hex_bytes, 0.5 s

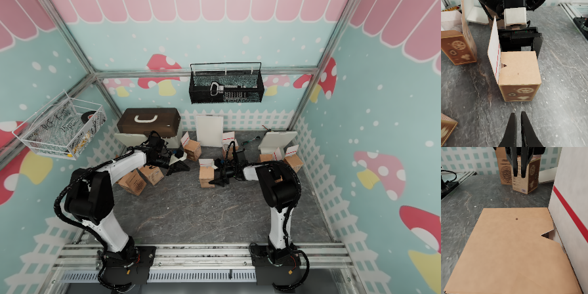R -50 733 398, -94 33 -5, -3 6 100, 70. L -169 665 404, 86 51 -1, 0 -2 -100, 3. Camera 795, 0 77 63, 100 0 0

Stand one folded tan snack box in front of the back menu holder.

81A7E97F27FB7FB8015D67FB801800800800800F85
